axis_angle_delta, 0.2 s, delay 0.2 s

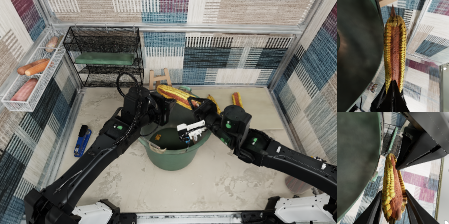R 310 -5 347, 82 56 -11, -6 28 96, 47. L 326 65 345, 69 -66 -29, 37 -3 93, 0. Camera -147 94 885, 62 -2 -79, -2 -100 1

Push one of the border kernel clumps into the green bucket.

right position: 0.0 0.0 0.1; rotation: 0.78 -0.62 -0.02 0.1; gripper: 0.3
left position: 0.2 0.0 0.0; rotation: 0.46 -0.87 0.19 0.3
